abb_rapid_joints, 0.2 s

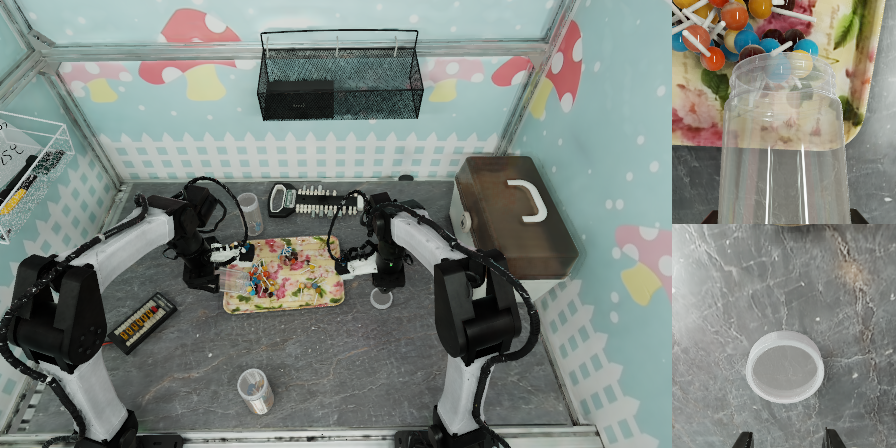R joints 17 107 81 -63 0 -73, 332 -207 78, 0 0 -100, 100 -3 0, 29. L joints -17 107 83 -62 7 67, 343 183 93, 3 -13 -99, -99 -13 -2, 55. Camera -123 -80 864, 63 -2 -78, -2 -100 1
T_ROB_R: MoveAbsJ [17.0,107.4,80.6,-62.9,-0.1,-72.5], vmax, fine, tool0;
T_ROB_R: g_MoveTo 29.4;
T_ROB_L: MoveAbsJ [-16.6,106.8,83.3,-62.1,7.1,66.8], vmax, fine, tool0;
T_ROB_L: g_MoveTo 55.1;

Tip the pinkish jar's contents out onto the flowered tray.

T_ROB_R: MoveAbsJ [17.0,107.4,80.5,-62.9,-0.1,-72.5], vmax, fine, tool0;
T_ROB_R: g_MoveTo 28.2;
T_ROB_L: MoveAbsJ [-18.6,109.7,86.8,-69.7,-0.8,64.0], vmax, fine, tool0;
T_ROB_L: g_MoveTo 14.7;
